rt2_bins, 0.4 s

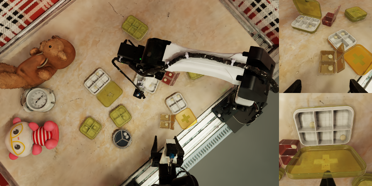R 312 -117 83, 4 -7 -100, 91 41 1, 0. L 79 12 82, 64 -57 -51, -67 -74 -2, 64. Camera 218 17 862, 7 -5 -100, -65 -76 0

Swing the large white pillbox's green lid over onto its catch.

0 119 152 115 134 128 123 255 128 128 128 128 128 128 83
